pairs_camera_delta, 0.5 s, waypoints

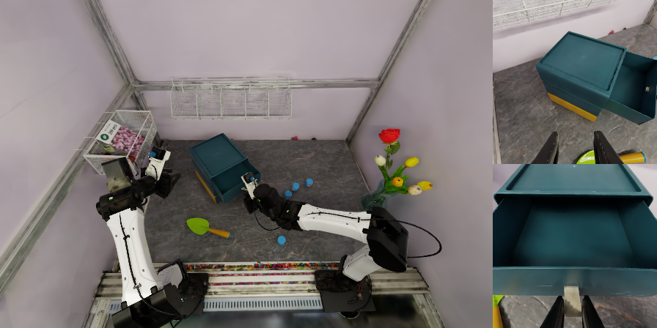R -1 110 809, -53 -26 81, 80 -47 37, 14. L -249 35 687, 40 -28 87, 89 36 -29, 34. Camera 891, 1 -62 -78

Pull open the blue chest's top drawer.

R: position x=+42 y=+41 z=-35 rotation rx=-1.0 ry=+1.2 rz=+0.2 grip=-4 | L: position x=+0 y=+0 z=+0 rotation rx=-0.3 ry=-0.1 rz=-0.3 grip=+1
